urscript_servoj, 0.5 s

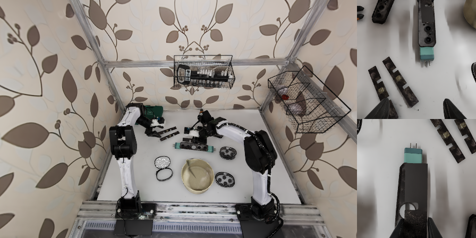R joints 29 117 89 -40 -21 -52, 376 -12 96, 14 50 -86, 99 -9 11, 25. L joints 1 129 113 -80 43 103, 422 203 129, -4 -67 -74, -99 13 -6, 64. Camera -145 48 887, 66 4 -75, 1 -100 -4
servoj([0.5147, 2.0462, 1.5562, -0.6901, -0.3631, -0.9115]) # right
rq_move(188) # right
servoj([0.0200, 2.2513, 1.9667, -1.3902, 0.7453, 1.7899]) # left
rq_move(79) # left

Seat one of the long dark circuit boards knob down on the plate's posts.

servoj([0.5253, 2.1228, 1.5742, -0.7141, -0.3533, -0.8522]) # right
rq_move(205) # right
servoj([0.0288, 2.2913, 1.9807, -1.4484, 0.7491, 1.8107]) # left
rq_move(76) # left
